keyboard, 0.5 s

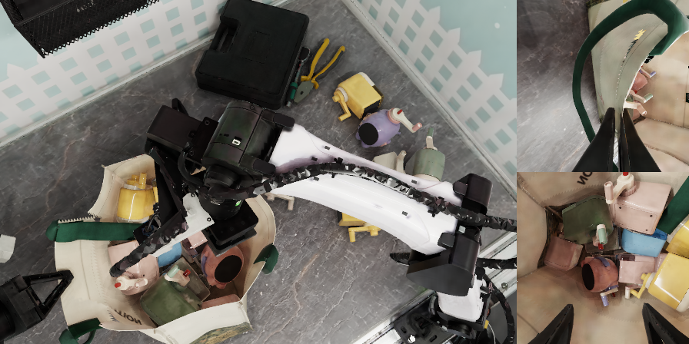R -75 616 134, -27 93 -25, -57 6 82, 65. L -287 633 65, 53 62 58, 67 -73 16, 3. Camera 820, 0 94 35, 100 0 0

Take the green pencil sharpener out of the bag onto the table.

R> a18 f34 s20 k1 q6 x1 L> x3
